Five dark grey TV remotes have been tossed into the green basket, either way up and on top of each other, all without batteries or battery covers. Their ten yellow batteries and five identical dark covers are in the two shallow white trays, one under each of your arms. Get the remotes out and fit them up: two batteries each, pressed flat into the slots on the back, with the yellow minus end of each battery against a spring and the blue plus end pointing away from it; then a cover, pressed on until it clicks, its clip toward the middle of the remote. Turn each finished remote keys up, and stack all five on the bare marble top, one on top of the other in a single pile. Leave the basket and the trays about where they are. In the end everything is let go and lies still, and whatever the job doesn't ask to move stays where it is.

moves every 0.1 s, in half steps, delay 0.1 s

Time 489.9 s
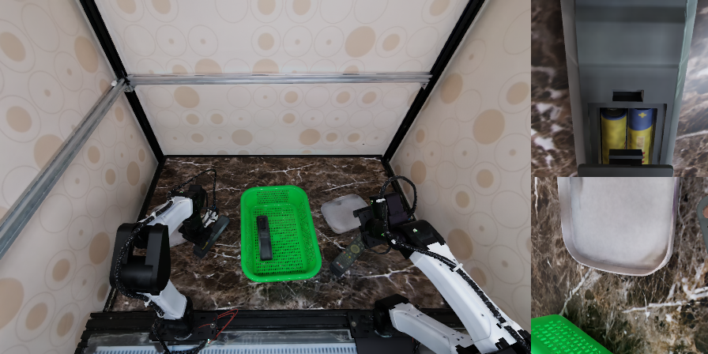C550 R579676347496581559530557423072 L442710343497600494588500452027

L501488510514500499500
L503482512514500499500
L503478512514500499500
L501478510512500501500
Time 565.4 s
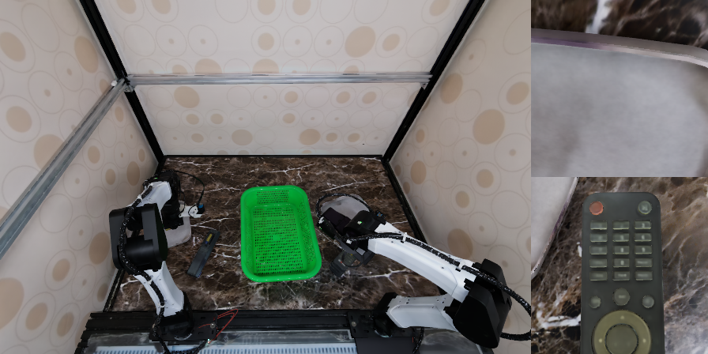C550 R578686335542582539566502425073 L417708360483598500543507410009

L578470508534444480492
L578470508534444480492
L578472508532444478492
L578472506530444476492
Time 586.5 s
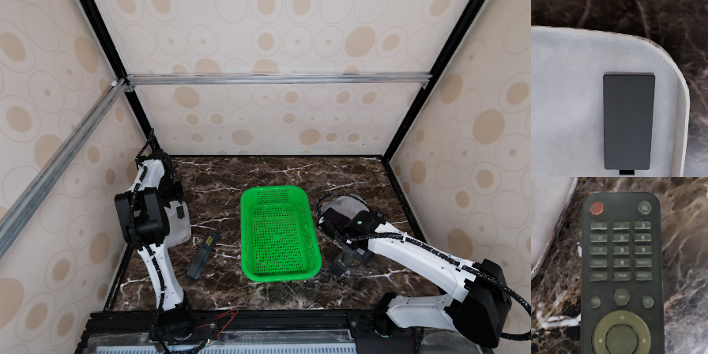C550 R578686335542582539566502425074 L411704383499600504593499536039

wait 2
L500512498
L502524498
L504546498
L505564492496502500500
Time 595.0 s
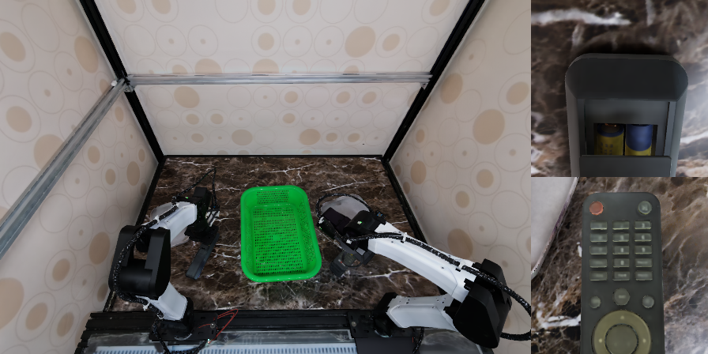C550 R578686335542582539566502425074 L447713347500600505595501468027

L503468520516500497500
L503468520516500497500
L503468520514500497500
L501470518514500497500
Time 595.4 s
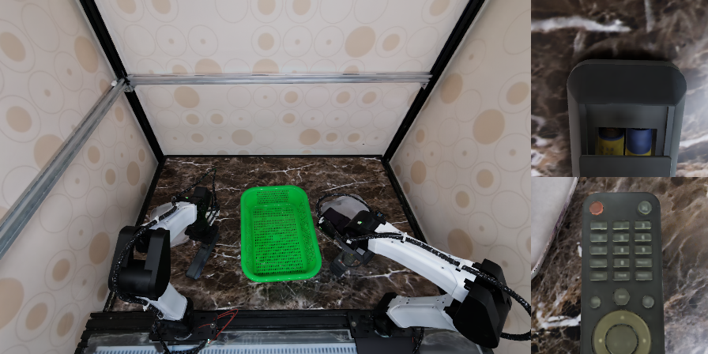C550 R578686335542582539566502425074 L447711348501600507595502468027

L501478514510500497500
L501486512506500498500
L501492508
L501496508
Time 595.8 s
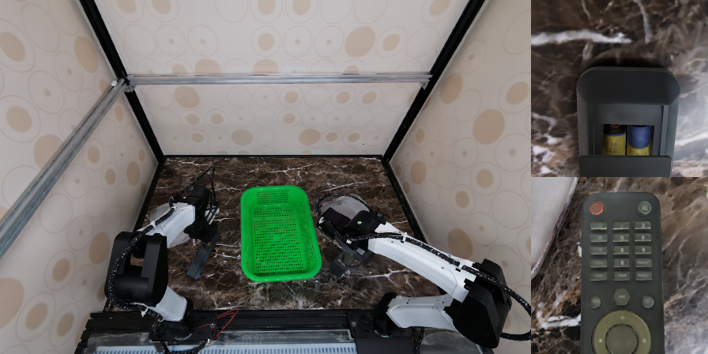C550 R578686335542582539566502425074 L447709349501599511595502468027

L500496506
L500498504
hold
hold
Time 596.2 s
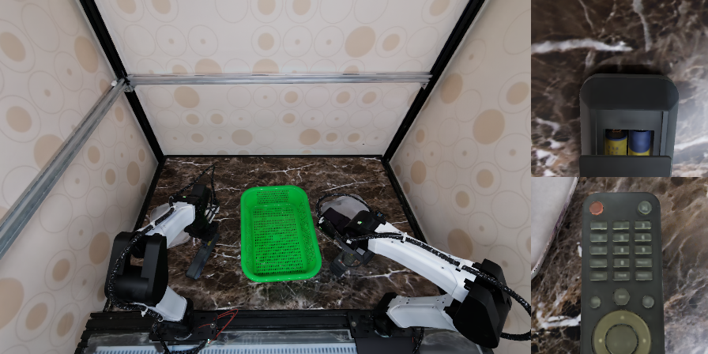C550 R578686335542582539566502425074 L448709350502599512595502468027

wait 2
L500508498
L502512498496500500500
L502516496
L500520496494500500500
L500520498
L500520498494500500500
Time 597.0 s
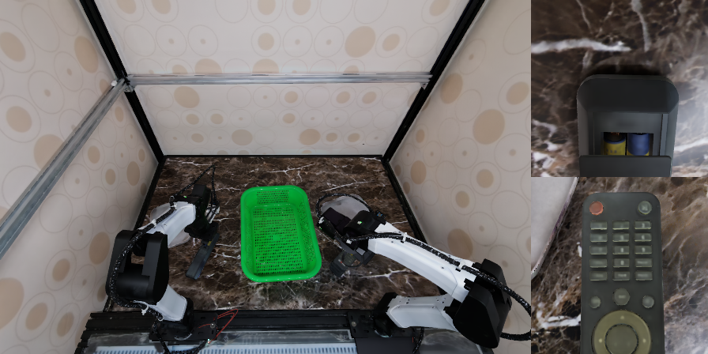C550 R578686335542582539566502425074 L448710350502599510595502467027

L500522498494500502500
L500526496492500501500
L500524498494500502500
L498522500494500502500
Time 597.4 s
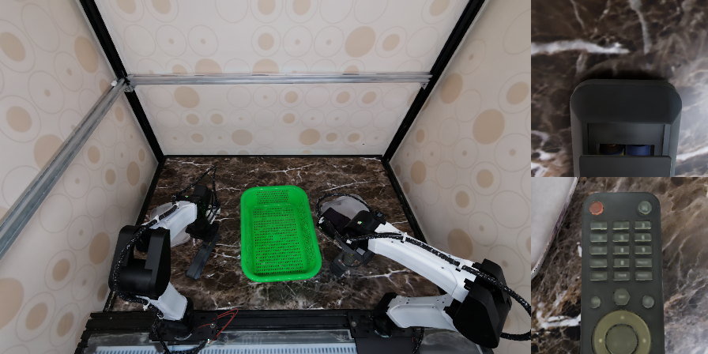C550 R578686335542582539566502425074 L448713350502600507594501467027

L498522500
L498518500
L500516500496500500500
L498512498
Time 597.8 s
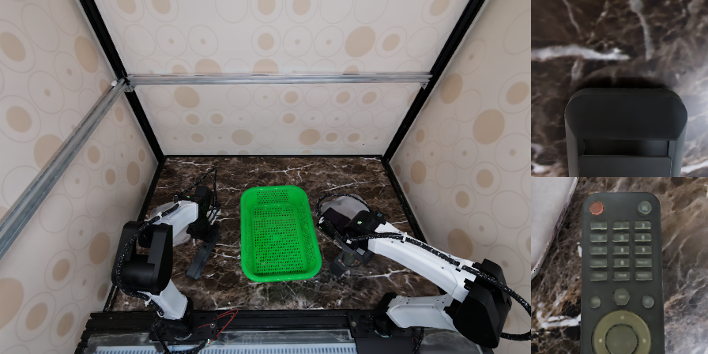C550 R578686335542582539566502425074 L448714350502600506594501467027

L500512496
L500508498
L500506498
L500506498
L500506498
L500506498
L500506498
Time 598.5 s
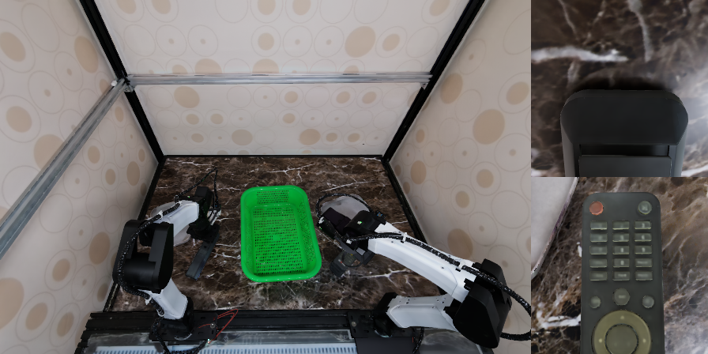C550 R578686335542582539566502425074 L448715350502600505594500467027

L500504498
L500504498
hold
hold
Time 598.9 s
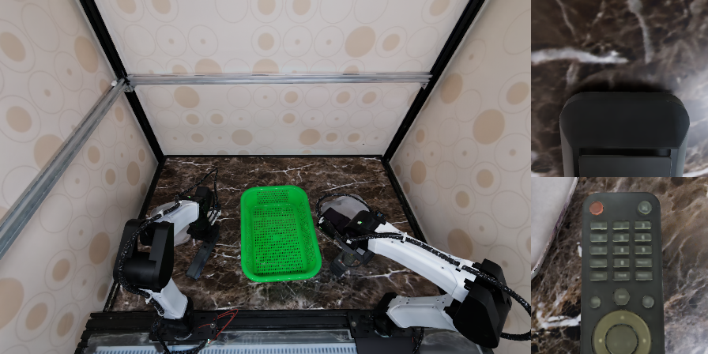C550 R578686335542582539566502425074 L448716350502600505594500467027

hold
hold
hold
hold
L500500498500500500514
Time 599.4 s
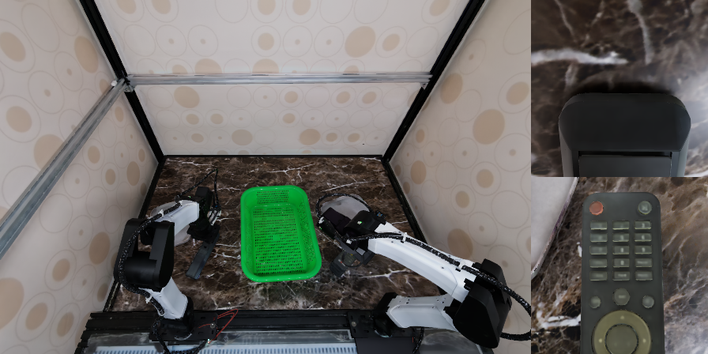C550 R578686335542582539566502425074 L448716350502600504594500467027

L500500498500500500510
L500500498500500500505
hold
hold
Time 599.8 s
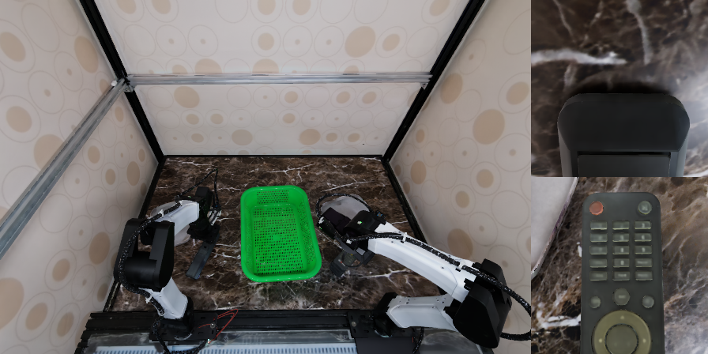C550 R578686335542582539566502425074 L448716350502600504594500467037

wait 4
L498490498
L498480498
L498464496502500502500
L496450494504502504500
L498452500506502502500
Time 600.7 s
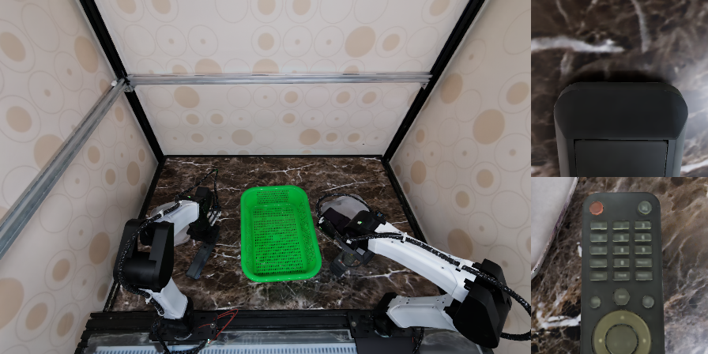C550 R578686335542582539566502425074 L448714348502600503594499467037

L496462506506500502500
L496484504502500504500
L496496504498500504500
L496504506498500504471
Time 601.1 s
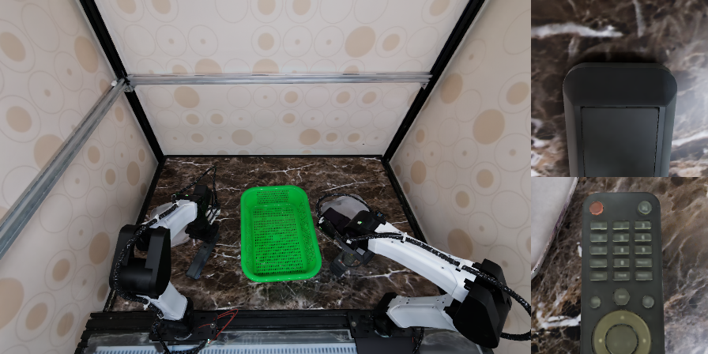C550 R578686335542582539566502425074 L448711348502600505594500467037

L496510506496500504471
L496516506494500504486
L495518508494500504500
L497516510
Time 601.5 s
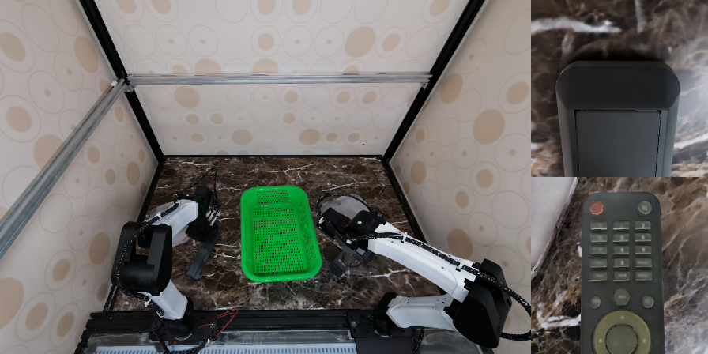C550 R578686335542582539566502425074 L448714347501600501594499467006

L497512512498500504500
L497506514
L495504512
L495510508498500504500
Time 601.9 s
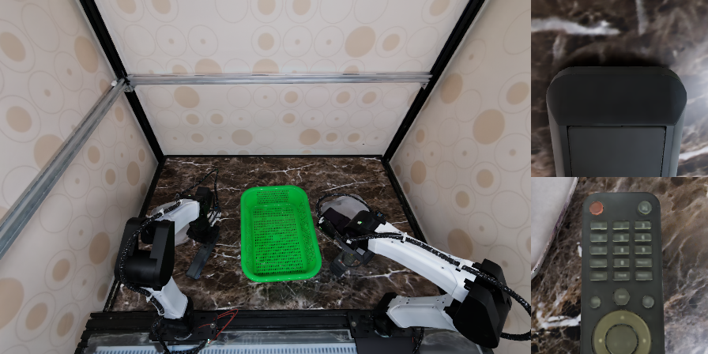C550 R578686335542582539566502425074 L448716347501600499594499467006

L494516504494500504500
L494520500492500503500
L494520500494500504500
L494524496492502505500
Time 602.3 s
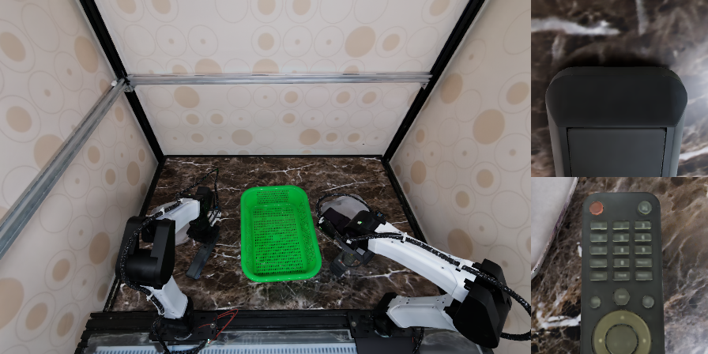C550 R578686335542582539566502425074 L448716347501600498594498467006

L494528494490502505500
L493534489488502505500
L493536487488500505500
L493536485488502505500
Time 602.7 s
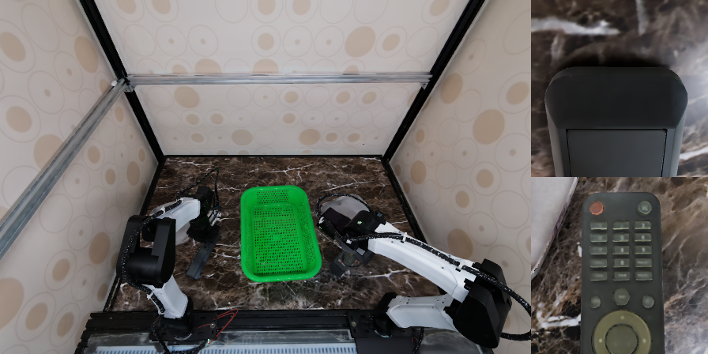C550 R578686335542582539566502425074 L448716347501600497594498467006

L493534485490502505500
L493534485490502503500
L493536485490500503500
L493536485488502503500
L493536485488502505500
L493534485490502505500
L493534485490502505500
L493534485490502505500
L495522488492502503500
L497508492496502504500
L498494496498502504500
L500480502502500502500
L498468502
L498454502
L496456500506502502540
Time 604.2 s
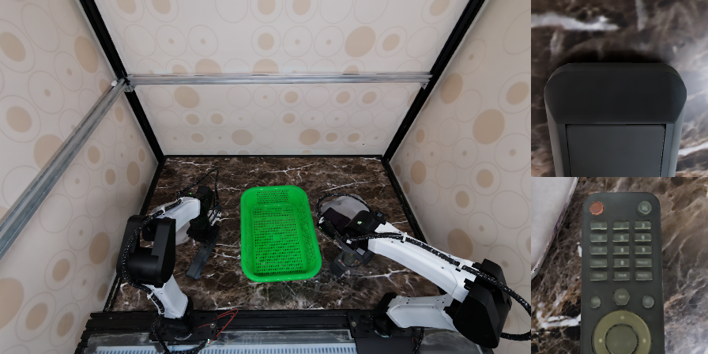C550 R578686335542582539566502425074 L448714347501600495594498467006

L494466500510502503540
L491480491512502503540
L487490483512502503531
L487496485512502503522
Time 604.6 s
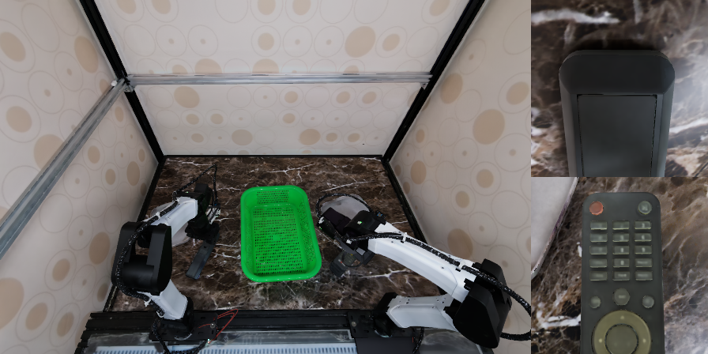C550 R578686335542582539566502425074 L448711346501600500594499466069

L488494495514502503507
L492504505512500503500
L491514507508500503500
L491528507502500502500
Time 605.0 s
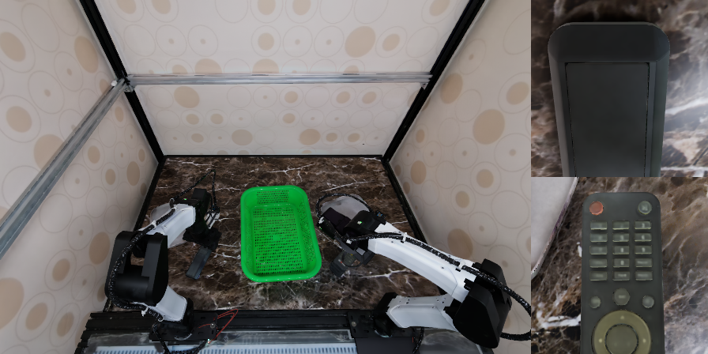C550 R578686335542582539566502425074 L447712344502600504594500466075

L491532507
L493536508498500504500
L494532506
L494526506496500504500
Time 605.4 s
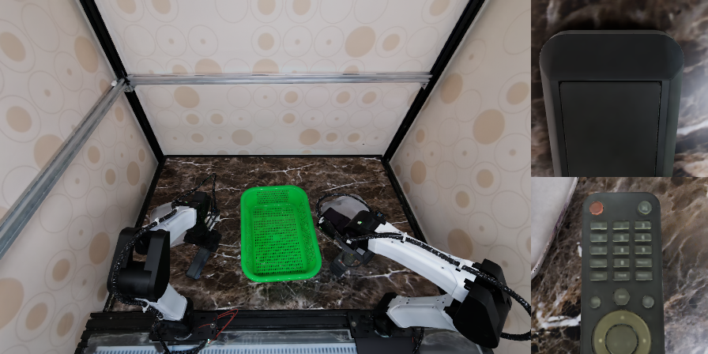C550 R578686335542582539566502425074 L447717344502600503594500466075

L494522506
L494522504496500504500
L494522504496500504500
L494518504
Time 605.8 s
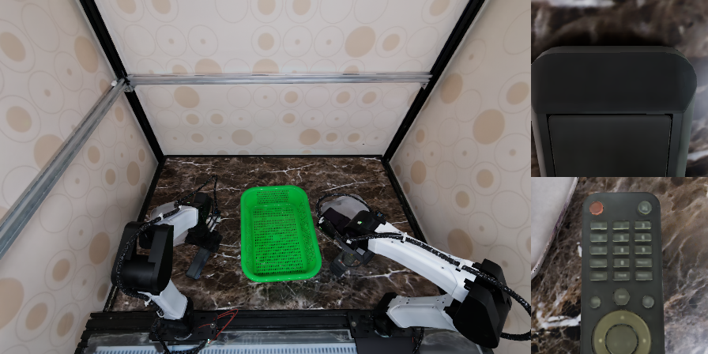C550 R578686335542582539566502425074 L447719345501600501594499466075

L494516502
L492512501498500504500
L492510499
L492510497
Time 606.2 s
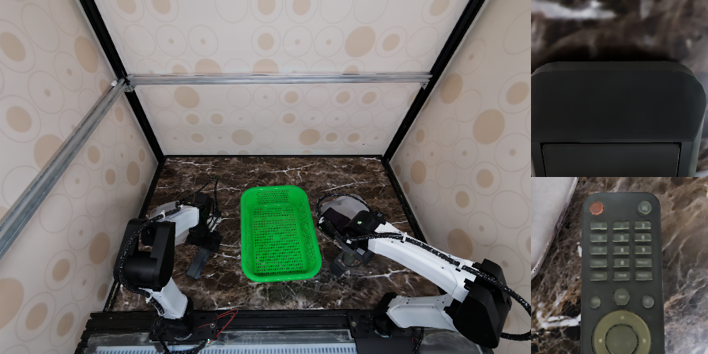C550 R578686335542582539566502425074 L447721345501600501594499466075

L492508497
L492506497
L492506497
L492506497
L494506498
L494504498
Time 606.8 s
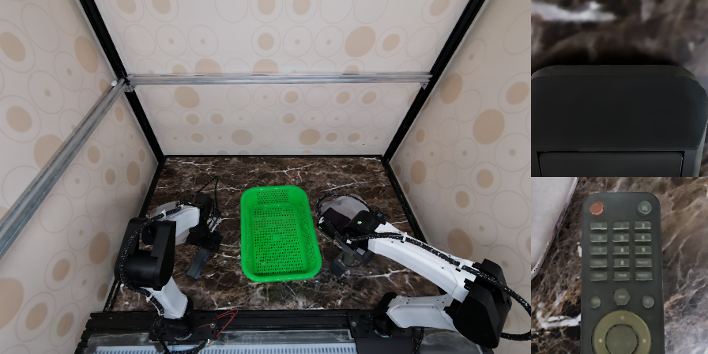C550 R578686335542582539566502425074 L447721345501600501594499466075

L494504498
L496504498
L498504498
L500504498498500502460
L498504498498500502460
L500504496498500502460
L502504496496500500460
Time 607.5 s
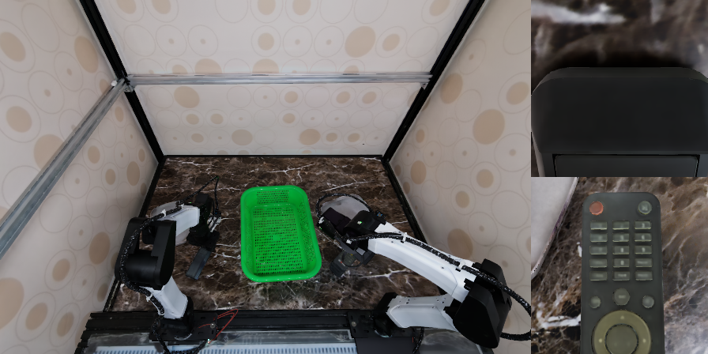C550 R578686335542582539566502425074 L447721345500600501594500466047

L502504496496500500460
L502504496496500500460
L502504496
L502504496
L502504496
L502504496
L502504496
L502504496
L502504496
L502504496
L502492496
L502480496
L502470496
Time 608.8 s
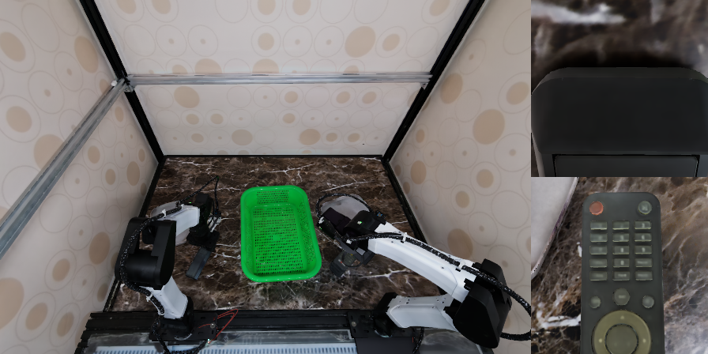C550 R578686335542582539566502425074 L447721345500600500594500466047

L500460496
L500436502504500498490
L498412506510502495490
R496498500498500504500 L499390508521504491490
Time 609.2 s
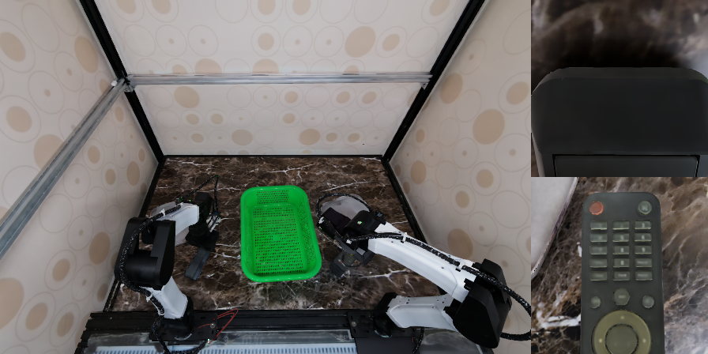C550 R578686335542582539566502425074 L446717344500600497594499466047

R492496501496502506500 L501378508527506488490
R490496503493502508500 L506392504525508488490
R481488507489502513500 L510396501525510482490
R475486508483504517500 L514396501530514478490
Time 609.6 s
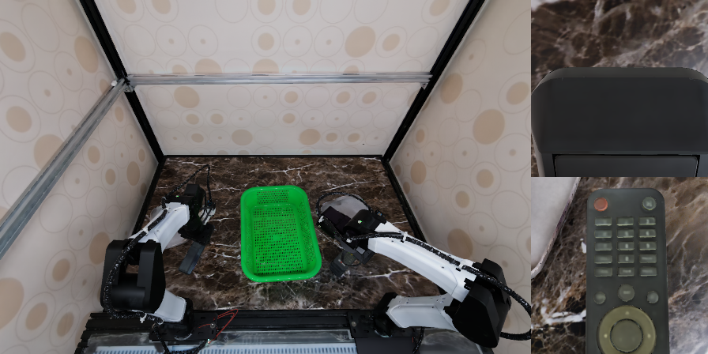C550 R577685336540584537565503424074 L444702345503599510593501464047

R473486506483502519500 L514402501530514478490
R468486506478502522500 L518394505536516477490
R464484503472504528500 L519388509538518475490
R464484505474504526500 L521396510536518477490
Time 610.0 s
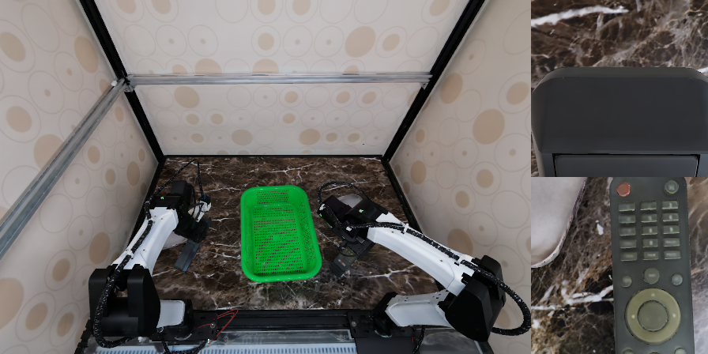C550 R573682338532590530562504422074 L444691344512597522592498460047

R458482503472502530500 L521390510538520475490
R456484499470502532500 L523386508538522473490
R460484499472502530500 L523392508536520475490
R456482501471502534500 L532384506540524473490
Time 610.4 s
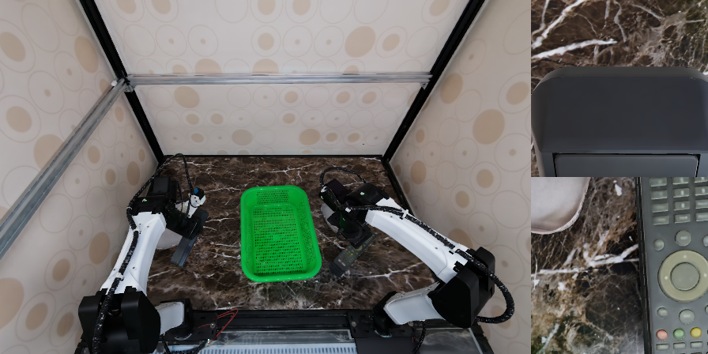C550 R567678341519596519559504419074 L443679345522592533589495455047

R452480500469502538500 L538382505544528471490
R458482499474502532500 L536398503540524475490
R452480500473502536500 L556404504544526473490
R446478500471502542500 L576408504546530469490
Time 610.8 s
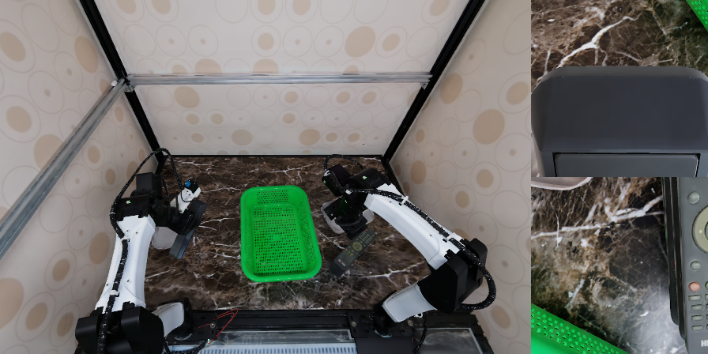C550 R562675343505600508556504417074 L445668346534584543585493447047

R441472506471502546500 L596418507549530467490
R441470508473502546500 L610432508551532466490
R450476498477500538500 L600448507542526469490
R450476498477500540500 L595448513542522469490
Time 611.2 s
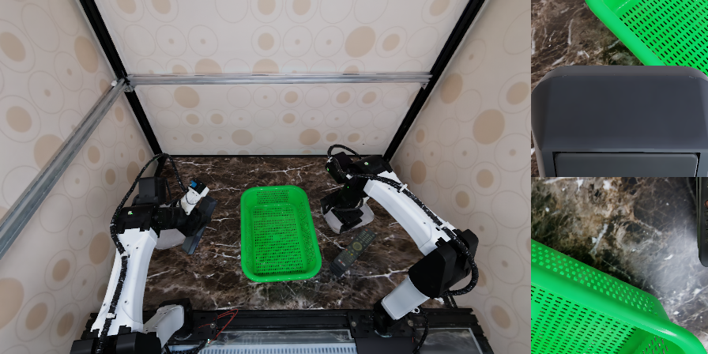C550 R555671346485599498552506415074 L458664345549572549576493435047

R448474500477500542500 L597442519545520467490
R452476504481502539500 L591442517542520469490
R449474506481502541500 L593436517545520467490
R447470506481502543500 L595430519547520465490
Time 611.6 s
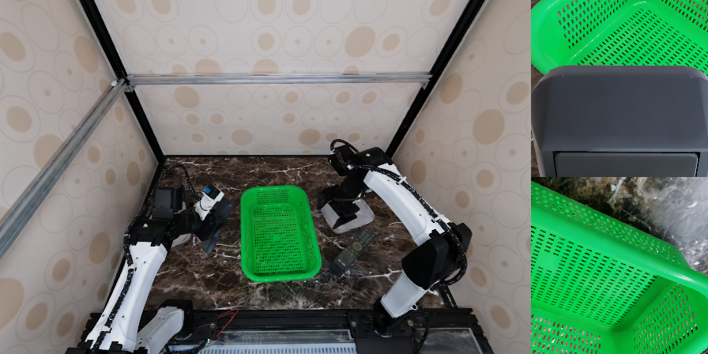C550 R549668347470595491549507413074 L470665346559561552569494428047

R451470508483502541500 L589432515545520467490
R449470510483502543500 L589428515547520465490
R447468508483500545500 L593422515549522465490
R451468508485500541500 L587422510547522467490
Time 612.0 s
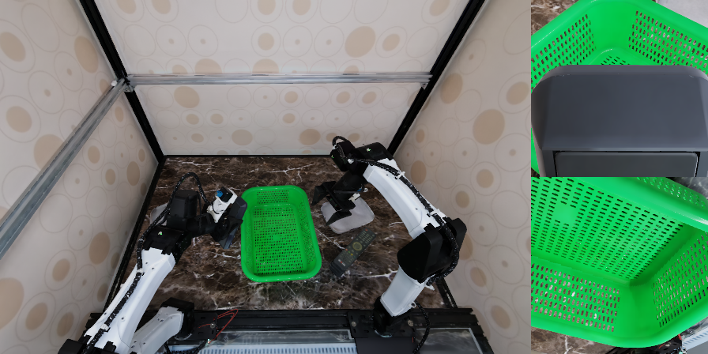C550 R544664349454587486546510411074 L483665346571549552561496421047

R449466510487502545500 L587418510549522465490
R447462512487502547500 L589420515549520463490
R451464514489502543500 L583424510547520465490
R446466520491502545500 L586420508547520465490
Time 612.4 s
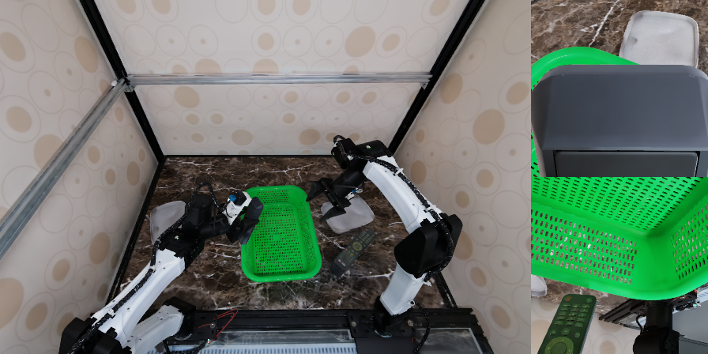C550 R538661350439577481542511410074 L496665347580535548551500414047

R442466522491504547500 L588410508551520462490
R448468520493504544500 L580410506549520463490
R445480516491504537500 L576410502547520463490
R439492512490504533500 L572404499549520461490
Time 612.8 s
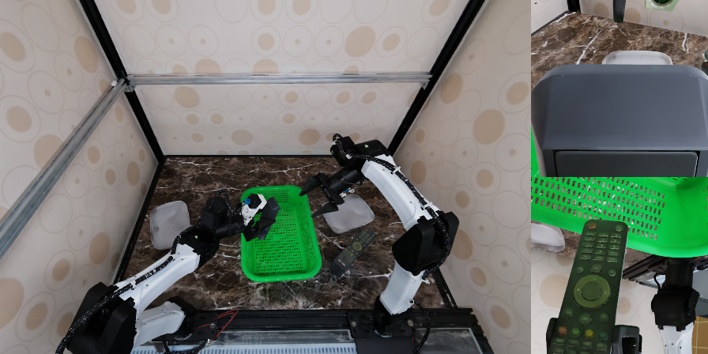C550 R532657352428566481539516409074 L508665349587523543543506410047

R432510503492502527500 L563404495545520463490
R424518498494500522500 L547408491541516467490
R426516495499500518500 L525410488532512472490
R434506497503500518500 L515414483528510476490
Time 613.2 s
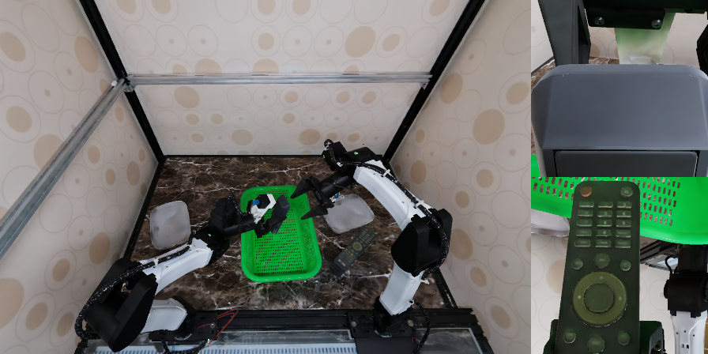C550 R524663352424562478537513408074 L516662351591511540539513409047

R446500498503502516500 L511424481522510480490
R462488499505502516500 L509432483519510483490
R468482498505500516500 L509438481517510483490
R470482496505500514500 L509440483517508485490
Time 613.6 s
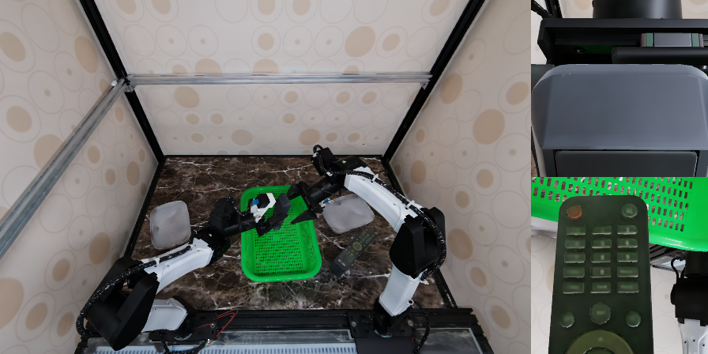C550 R519667352423561479536514408074 L516659350591507540538514409047

R470484494503498514500 L507442484515508485490
R471486490503498512500 L503452488513504489490
R475486492503498512500 L500460494511502491490
R475486492503498512500 L500470498508500495490
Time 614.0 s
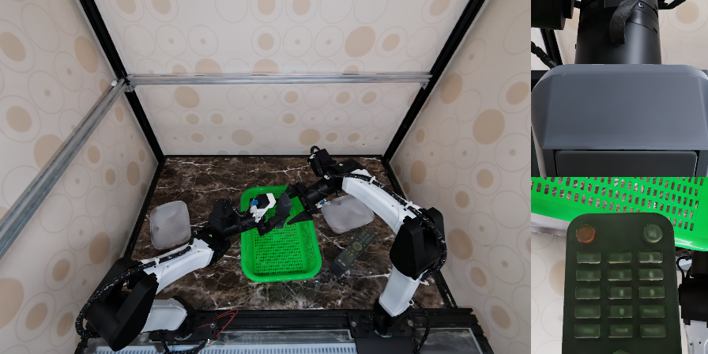C550 R516668351422560480535514408074 L517654348593501537536517408047

R475486492503498512500 L500482500
R480484493503498512500 L500496502
R484482493503498510500
R488478495503498510500 L500506502
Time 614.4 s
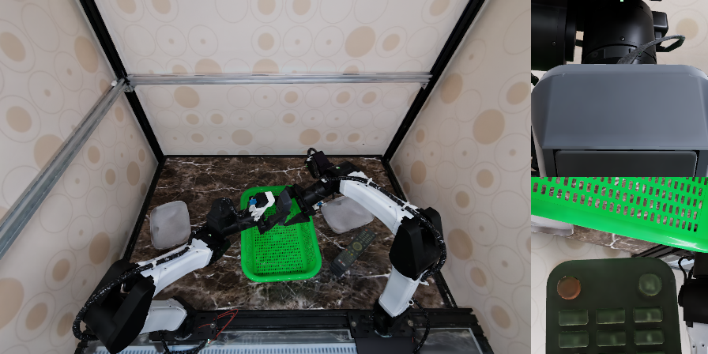C550 R514669351422559480535514407074 L517652348593498537536519409047

R490478493503498510500 L500506502
R490478493503498510500 L500506502
R490478493503496510500 L500506502
R490480493503496510500 L500506502
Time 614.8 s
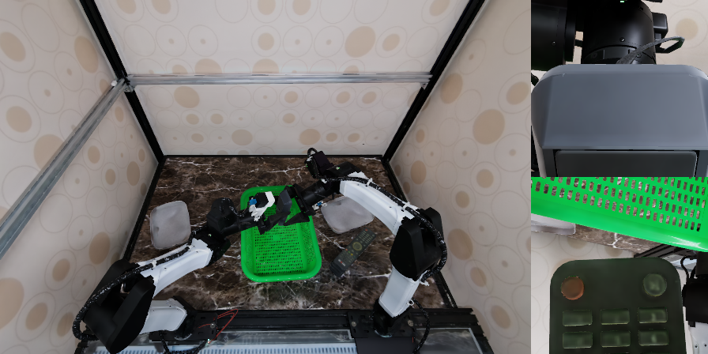C550 R514668351421559480535515407074 L517652348593498537536519409047

R492486493501496508500 L500506502
R494490496 L500504502
R498496498
hold
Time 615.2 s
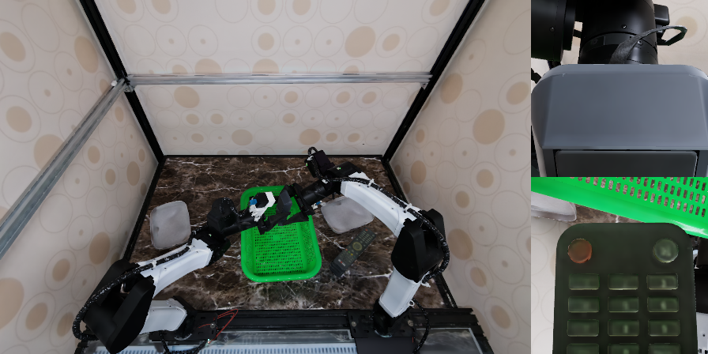C550 R513666350420556480535517408074 L517652348593499537536518409047

hold
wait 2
R502504496
R505504492
R505504492500502498460
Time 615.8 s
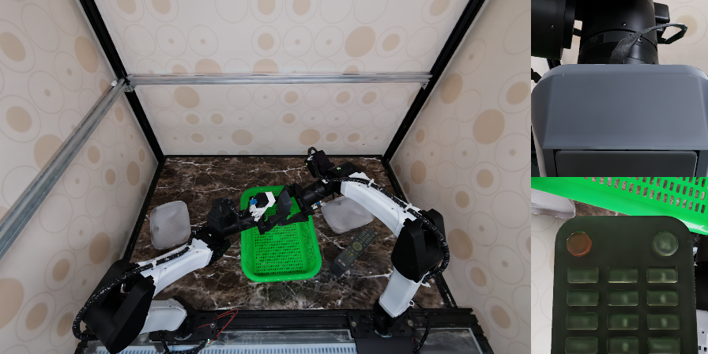C550 R513667350420556479535517408074 L517652348593499537536518409047

R502500496502502500460
R500496500502500500460
R500496500502500500460
R500496500502500500460
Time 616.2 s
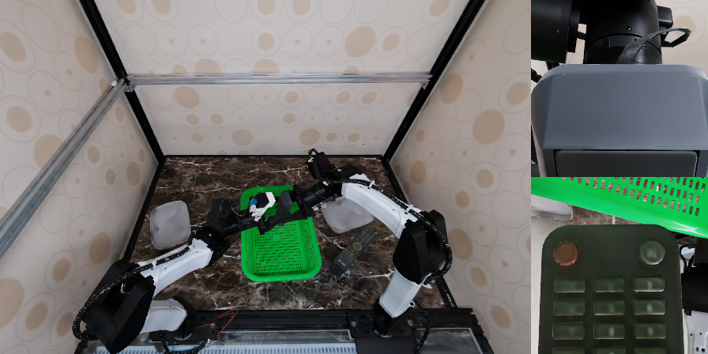C550 R513667349420556479535517408048 L518652348593499536536518408047

R500496500502500500460
hold
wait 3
L500500502500500500529
L500500502500500500529
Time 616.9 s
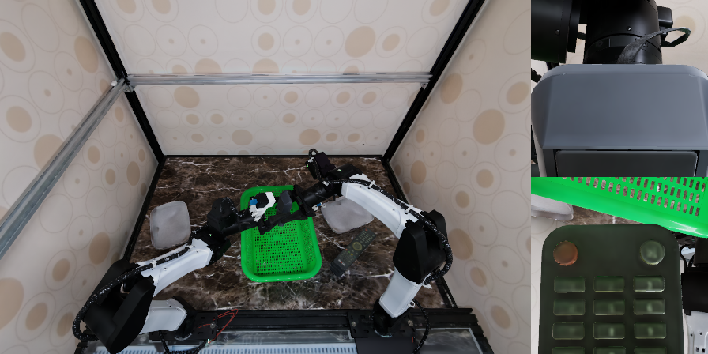C550 R513667349420556480535517408048 L518652348593499536536518408049

L500502502498500500525
L500506498
L500510498
L500510498
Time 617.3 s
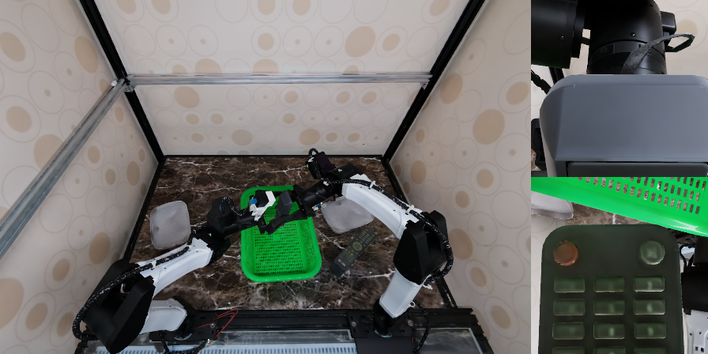C550 R513667349420556480535517408048 L518651348593498536536519409074

L500510498
L500510498
L494510496
L488510495
R506498504 L475510488
R510494505 L459512481
R528492504502502494490 L444516474496500504500
R542488501507502490490 L436518469494498506500
R568488499513504481490 L430528473487492511500
